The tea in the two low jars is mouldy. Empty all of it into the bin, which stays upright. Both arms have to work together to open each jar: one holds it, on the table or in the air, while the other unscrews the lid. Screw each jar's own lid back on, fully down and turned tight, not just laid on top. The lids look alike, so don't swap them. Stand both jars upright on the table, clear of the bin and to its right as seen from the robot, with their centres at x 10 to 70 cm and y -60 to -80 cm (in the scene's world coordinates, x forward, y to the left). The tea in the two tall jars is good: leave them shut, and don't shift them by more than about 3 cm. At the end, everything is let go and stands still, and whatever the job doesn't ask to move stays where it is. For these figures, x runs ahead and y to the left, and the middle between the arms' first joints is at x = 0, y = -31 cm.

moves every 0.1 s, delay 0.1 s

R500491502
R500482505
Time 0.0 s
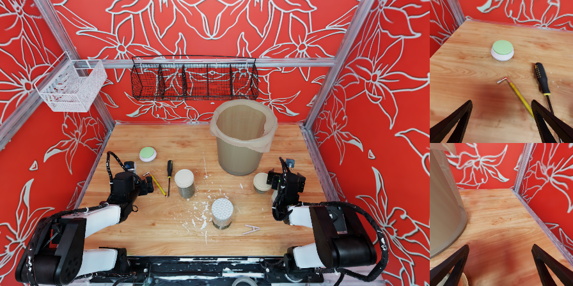C550 R575690375530539587595491472097 L414699367491559581599499512097

R500463506
R499445508
R499448500495499500500
R499463491487498500500
R498499479473496500500
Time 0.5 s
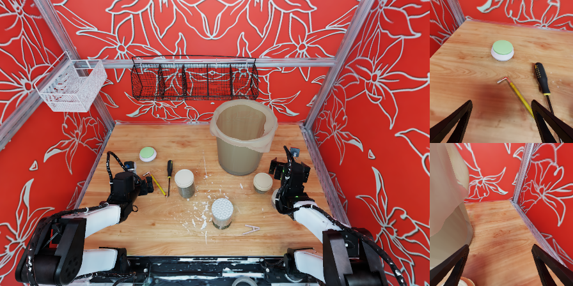C550 R575671377529534589596493472097 L414699367491559581599499512097

R497526471463494500500
R496541461457493502500
R495543454455493503500
R493536446455493505500
R492530440455493506500
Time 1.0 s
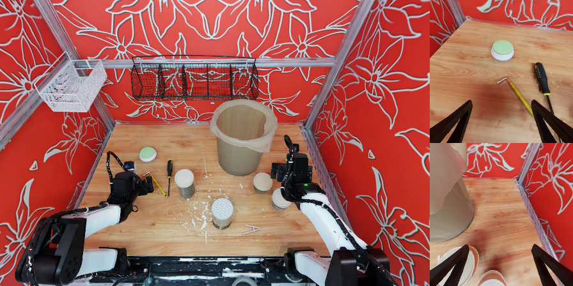C550 R574676370523565572597487481097 L414699367491559581599499512097

R491523431455493507500
R490518424455494508500
R489509417455495510500
R488501413456496511500
R488498418459497511500
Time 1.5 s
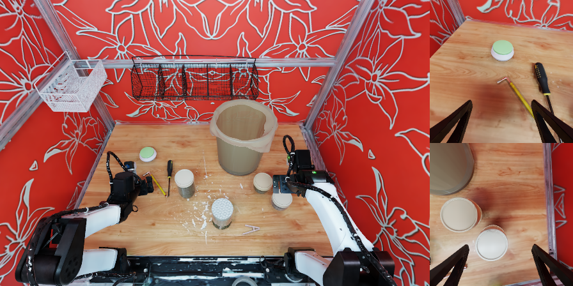C550 R571683350512593535599490493097 L414699367491559581599499512097

R487497424462497510500
R489506446470497508500
R492514466478498506500
R495511479486499504500
R497506484491499503500
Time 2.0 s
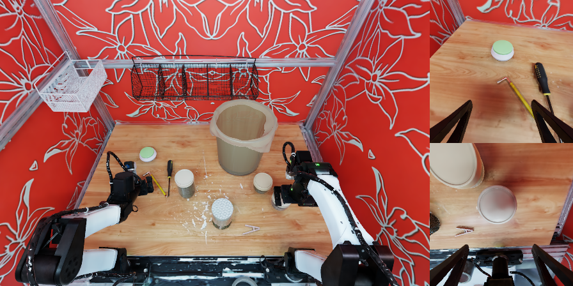C550 R568685333503600504600497497097 L414699367491559581599499512097

R498502486493499502500
R499501486494499501500
R499501486494499501500
R499501486494499501500
R499500487494499501500
R499500489495499501500
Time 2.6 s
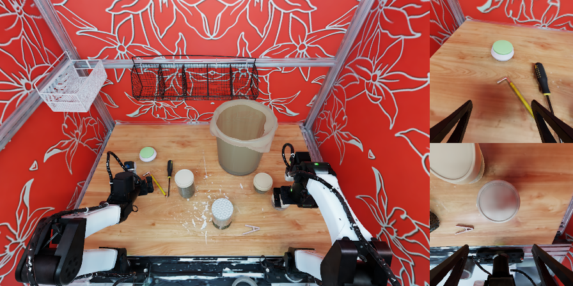C550 R567686332502600501600499497097 L414699367491559581599499512097

R500500493497500500500
R500500497
hold
hold
hold
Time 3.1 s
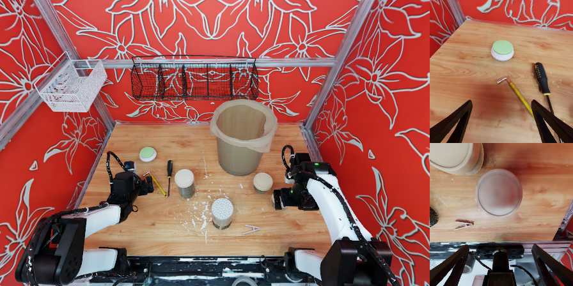C550 R567687329501600497600499498097 L414699367491559581599499512097

hold
R500508506
R500516511
R499527518500499500500
R499533524
R499529528504499500500
R500523531505499500500
R500514535506499500500
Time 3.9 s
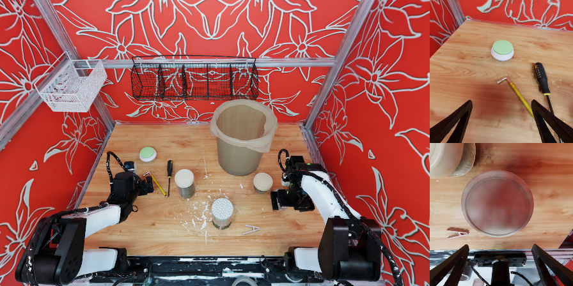C550 R567697333501600492600499498097 L414699367491559581599499512097

R499510536505499500500
R499505536506499500500
R499501538507499500500
R499498530507499500500
R499497521505499500500
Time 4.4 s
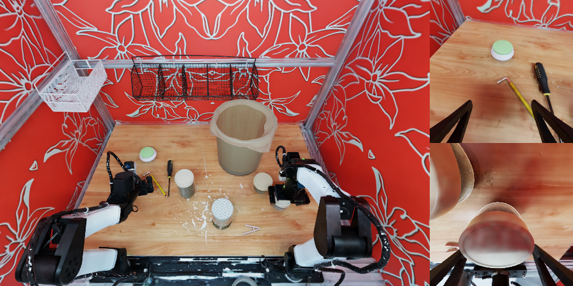C550 R568702341501600493600499498097 L414699367491559581599499512097

R498497514504499500500
R498496512504499500500
R498497512504499500500
R498497512504499500500
R498497511503499500500
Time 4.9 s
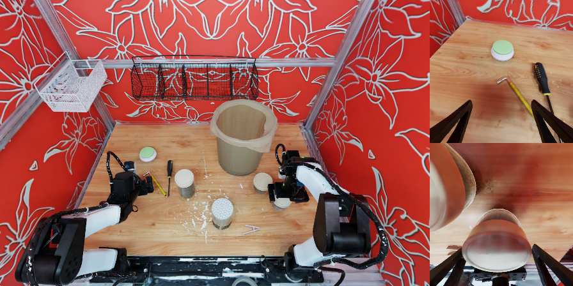C550 R568702344501600495600499498097 L414699367491559581599499512097

R499498507
R500499503
hold
hold
hold
R500500500500501500461 L502492503501500496500
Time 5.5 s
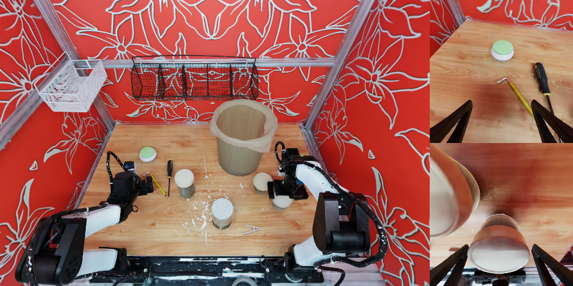C550 R567701346501600497600499498097 L414699367491559581599499512097

R500500500500501500461 L503484505502500492500
R500500500500502500480 L506466508504499484500
R501500500500502500482 L510448512507499477500
R501488500500502500482 L515433510506500468500
R502476500500502500482 L522430504503502462500
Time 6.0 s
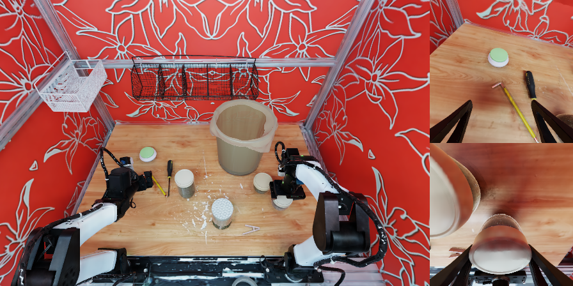C550 R567701346501600497600499498078 L416689370499555584598484512097

R496457495503504501490 L533436493496505456500
R489444489505507503490 L543444485490507452500
R470438479510512508490 L551458479481509451500
R453437473514517513490 L555467477476511451500
R437444480513519518490 L560478476470511453500
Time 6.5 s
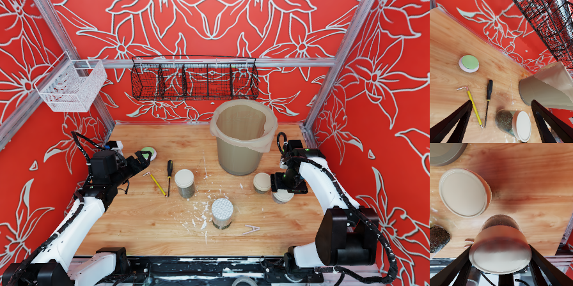C550 R562685346498600506600502493078 L427662370529548583577437509097

R431449492510520522490 L564486475466512455500
R429453505507520523490 L567496476461512459500
R428456510505520524490 L565499477458511462500
R426457508502518524490 L564500477456510466500
R425458506500517525490 L563500475454510470500
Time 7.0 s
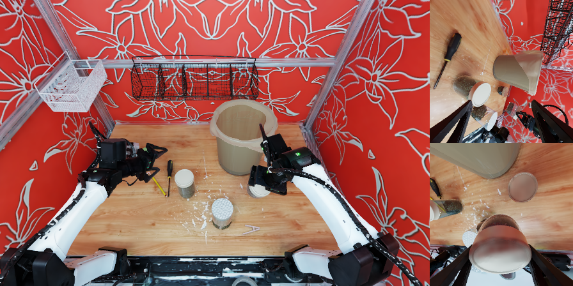C550 R535666343478596519595526480078 L450658364564553555541415533097

R431461503499515523490 L561498473453509473500
R437463501499514522490 L559498471451508476500
R451469500499512518490 L554497469451507480500
R461473501499510516490 L551496468451507483500
R476480504500507512490 L544495469454506487500
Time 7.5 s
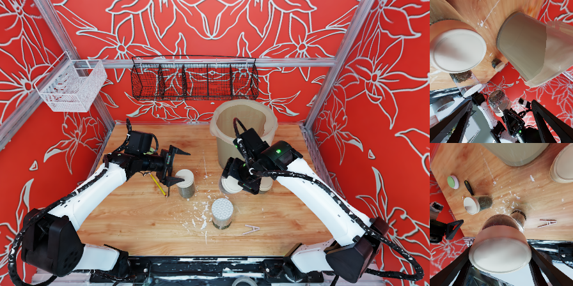C550 R511656341461590519584543468078 L473660356583552517525436573097

R485484506502505509490 L539494470457505490500
R490487507503503507490 L531494473462504493500
R491487507504502506490 L526494475467504495500
R491487507505501506490 L519494480473504496500
R492487507505501506490 L515495483478503497500
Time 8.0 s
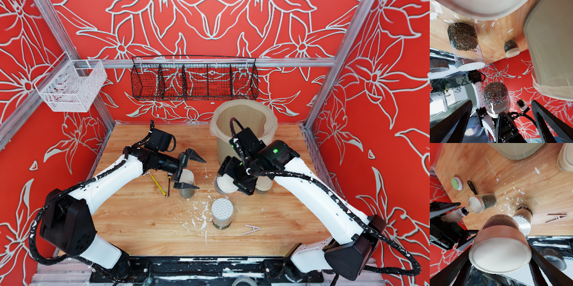C550 R508655340458589519580546462078 L486660349588546491525470592097

R493488506505500505490 L509494487484502498500
R495490504504500504490 L506495490489502498500
R497493502503500503490 L504494492492502498500
R499496500 L503495493493502498500
R501497499 L503495494494502499500
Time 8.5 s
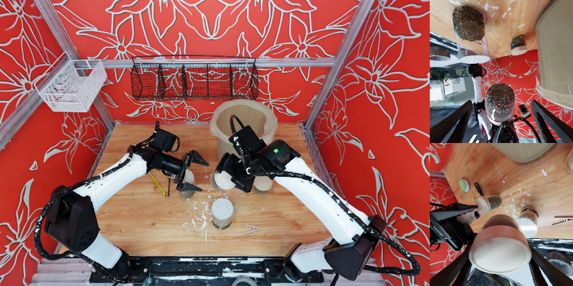C550 R506652342455586522578550463078 L489660347589544486525481595097

R502498498 L503496494495502499500
R502499498 L503497495496502499500
R502500499 L501498495497502499500
L500499498
R501502500
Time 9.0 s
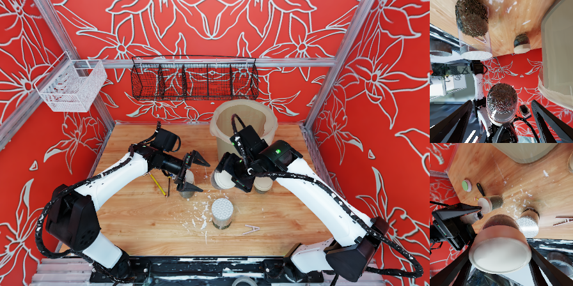C550 R506651342454585523578552464078 L489658345589542482526486595097

R501503500
R501503500
R501503500
R501503500
R490504503
R480506506
R472506508
R468505512
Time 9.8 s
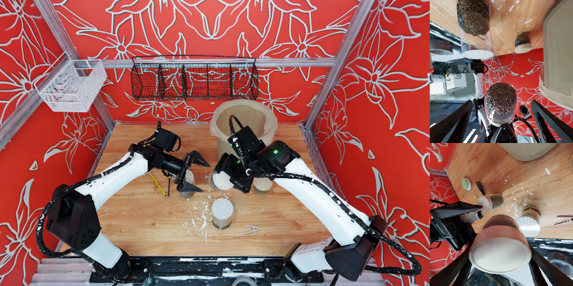C550 R503652341453586521578551465078 L489658345589542481527486595097

R469500515
R471496515502503500490
R473496514502503500490
R474498513502503500490
R483500510502503500490
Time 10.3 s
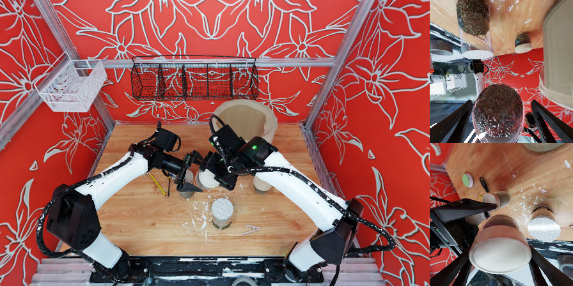C550 R492653344453586520579551465078 L490658345589542481527486595097

R491500509501503499490
R496499507501503499490
R497498507
R498500506
R498501506
